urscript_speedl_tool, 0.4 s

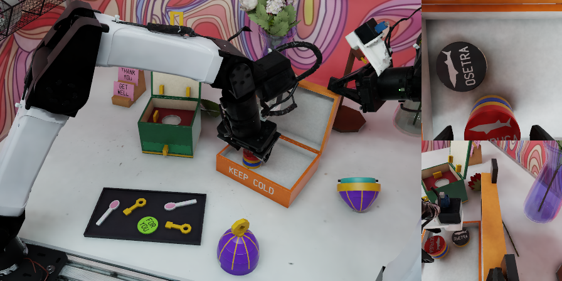R 248 360 601, -68 42 60, 66 0 75, 0. L 88 498 567, 21 94 26, 79 0 -61, 60. Camera 566, 0 64 77, 100 0 0

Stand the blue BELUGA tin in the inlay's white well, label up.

speedl(in_tool([0.000, 0.000, 0.000, 0.00, 0.00, 0.00]), a=5) # right
rq_move(255) # right
speedl(in_tool([0.001, 0.000, 0.002, 0.00, 0.00, 0.00]), a=5) # left
rq_move(206) # left
